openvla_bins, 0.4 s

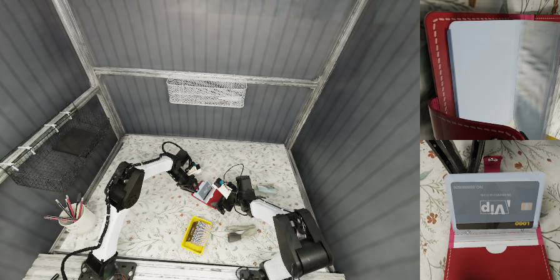R 42 281 834, -66 16 74, 54 -59 60, 93. L -76 266 880, 60 73 32, 65 -21 -73, 39. Camera 843, 3 -70 -71

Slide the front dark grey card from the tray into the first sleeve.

128 128 128 128 128 128 248 128 129 128 128 128 128 107
